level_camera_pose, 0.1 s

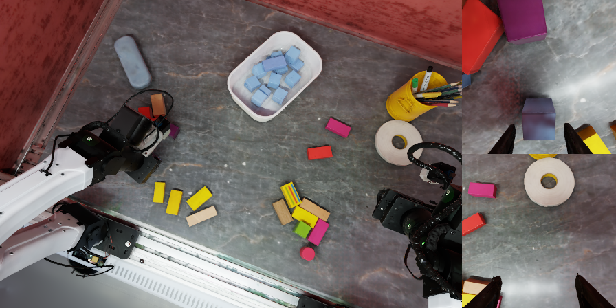R 363 643 45, 19 86 47, 93 -1 -37, 72. L -200 751 153, 13 98 14, 77 -1 -63, 47. Camera 786, 1 97 22, 100 -1 0
R591661261519586547593499463072 L450688288513598514577499437047

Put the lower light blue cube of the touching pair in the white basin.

L451690290514597517577500437047
